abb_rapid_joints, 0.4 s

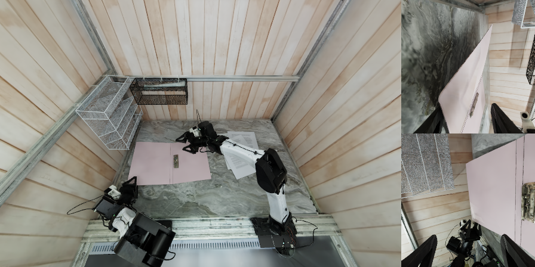R joints 42 122 97 -3 -37 74, 376 162 188, 13 92 -38, -9 -37 -92, 79. L joints 65 53 7 1 57 -42, 209 417 71, 92 -1 -39, 38 -13 91, 57. Camera -50 62 802, 63 -1 -77, -2 -100 0
T_ROB_R: MoveAbsJ [41.9,122.3,96.6,-3.4,-37.2,73.6], vmax, fine, tool0;
T_ROB_R: g_MoveTo 78.9;
T_ROB_L: MoveAbsJ [65.3,53.2,6.9,0.6,57.3,-42.0], vmax, fine, tool0;
T_ROB_L: g_MoveTo 56.9;

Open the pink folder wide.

T_ROB_R: MoveAbsJ [41.0,122.0,93.6,-0.4,-36.4,72.2], vmax, fine, tool0;
T_ROB_R: g_MoveTo 73.6;
T_ROB_L: MoveAbsJ [68.0,67.8,3.8,15.1,61.1,-35.0], vmax, fine, tool0;
T_ROB_L: g_MoveTo 55.7;
